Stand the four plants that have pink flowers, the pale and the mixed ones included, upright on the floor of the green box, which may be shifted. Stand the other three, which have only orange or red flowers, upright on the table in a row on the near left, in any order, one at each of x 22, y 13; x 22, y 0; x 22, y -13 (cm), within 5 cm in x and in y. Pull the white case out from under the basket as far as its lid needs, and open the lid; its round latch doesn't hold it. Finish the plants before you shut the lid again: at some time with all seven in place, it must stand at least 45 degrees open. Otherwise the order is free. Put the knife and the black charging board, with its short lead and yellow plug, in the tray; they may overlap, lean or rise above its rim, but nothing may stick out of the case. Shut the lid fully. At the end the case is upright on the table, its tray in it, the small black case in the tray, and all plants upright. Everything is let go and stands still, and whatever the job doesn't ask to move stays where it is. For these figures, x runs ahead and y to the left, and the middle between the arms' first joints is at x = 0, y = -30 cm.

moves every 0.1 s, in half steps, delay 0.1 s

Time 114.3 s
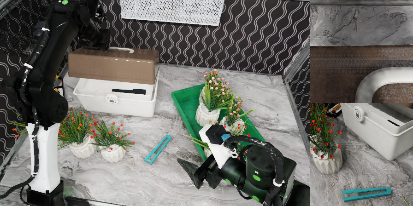C552 R520618307434537566571501571100 L447615408507584554599500487039

L507434464519512497500
L511414446528518495540
L517398437536526492540
L525390439547532488521
L530386448553536484500
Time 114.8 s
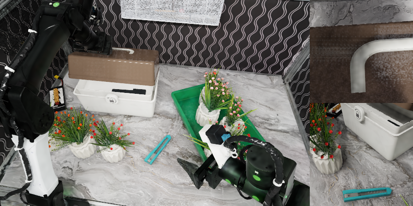C552 R520618307434537566571501571100 L447610398512582556598499480079

L533396449557536484500
L535404450560536483500
L531424450563534486500
L528436451567530488500
L520460459568520495500
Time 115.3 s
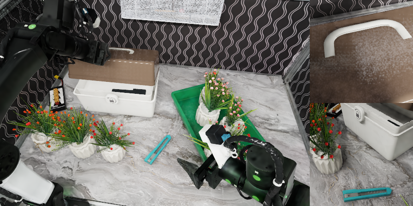C552 R520618307434537566571501571100 L450604383530567568592497462079

L515476467569514502500
L510488478566502503500
L504494486562492503500
L500496491557484499500
L497494492555478494500
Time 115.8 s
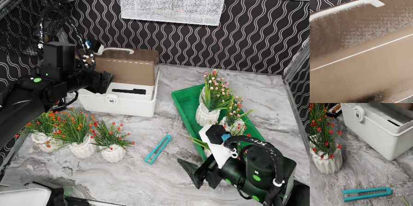C552 R520618307434537566571501571100 L453616372534552578589509456079

L495494491550474487500
L495496491547470482500
L497492492544468476500
L494488493543468473500
L492472499539472471500
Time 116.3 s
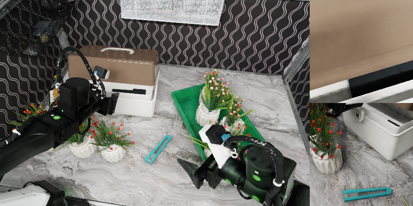C552 R520618307434537566571501571100 L455631366525542587593514467079

L489464500536474472500
L490462502534476473500
L494470499528480475500
L494478499525482478500
L491478500521484481500
